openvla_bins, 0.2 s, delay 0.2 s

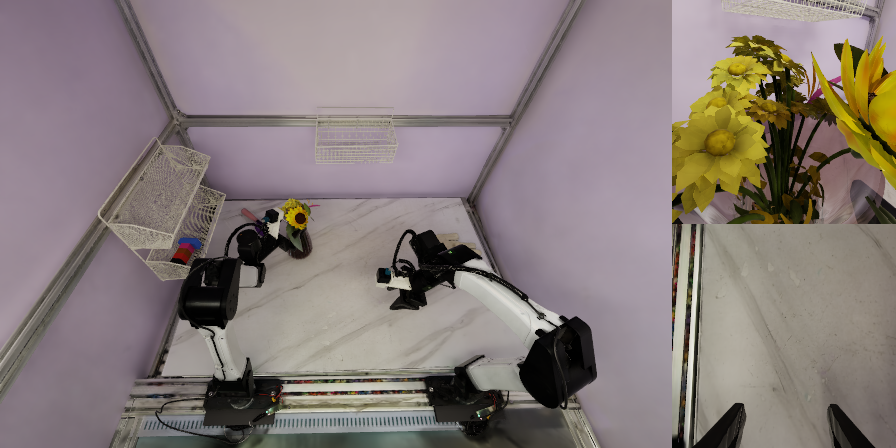R 162 209 786, -55 55 63, 1 -74 67, 55. L -144 -5 923, 62 -60 51, 79 48 -39, 91. Camera 890, 1 -64 -77

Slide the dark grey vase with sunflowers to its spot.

128 128 128 128 128 128 154 128 128 128 127 128 128 250
